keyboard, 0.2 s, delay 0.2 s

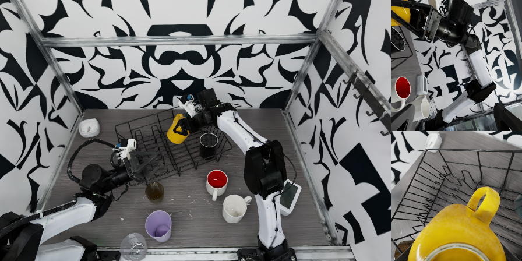R -54 699 581, -70 67 24, 60 38 70, 81. L -130 622 377, 90 -15 40, -4 -96 -27, 95. Camera 889, 0 78 63, 100 0 0

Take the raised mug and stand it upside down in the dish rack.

R> d2 f5 w9 i2 q1 l4 x41 L> f1
